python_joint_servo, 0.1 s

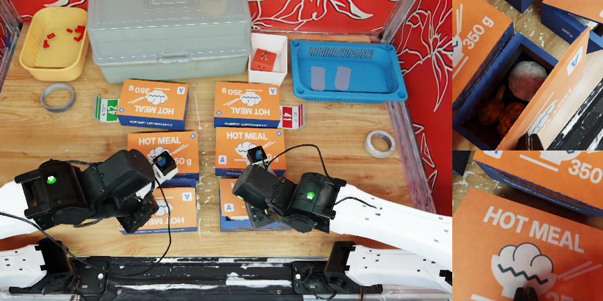R joints 65 61 44 -55 18 41, 142 -126 110, 41 14 -90, 34 -94 1, 0. L joints -63 56 49 -56 -6 -10, 123 104 149, 30 -35 -89, -77 -64 -1, 0. Camera -128 -16 852, 47 -4 -88, -1 -100 5
right.servo_j([1.127, 1.070, 0.773, -0.955, 0.313, 0.719])
right.gripper.move(0.000)
left.servo_j([-1.091, 0.979, 0.856, -0.969, -0.098, -0.181])
left.gripper.move(0.000)

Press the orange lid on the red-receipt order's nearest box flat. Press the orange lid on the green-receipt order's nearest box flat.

right.servo_j([1.170, 1.060, 0.703, -0.896, 0.354, 0.784])
left.servo_j([-0.930, 1.037, 0.804, -0.839, 0.000, 0.000])
